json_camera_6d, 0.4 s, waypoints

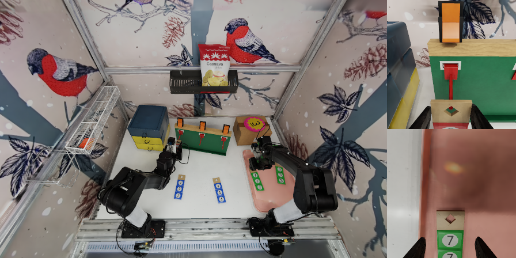R 362 222 912, -1 50 86, 99 -10 6, 58. L -93 81 893, 22 -66 72, 98 16 -15, 42. Camera 899, -1 -64 -77
{"right": {"position": [0.362, 0.222, 0.912], "rotation": [-0.118, -0.858, 0.500, 0.993, -0.099, 0.065], "gripper": 0.058}, "left": {"position": [-0.093, 0.081, 0.893], "rotation": [0.014, -0.732, -0.681, 0.975, 0.160, -0.151], "gripper": 0.042}}

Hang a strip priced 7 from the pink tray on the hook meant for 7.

{"right": {"position": [0.362, 0.222, 0.912], "rotation": [-0.118, -0.859, 0.499, 0.993, -0.099, 0.065], "gripper": 0.058}, "left": {"position": [-0.092, 0.077, 0.902], "rotation": [0.022, -0.738, -0.674, 0.977, 0.158, -0.141], "gripper": 0.036}}
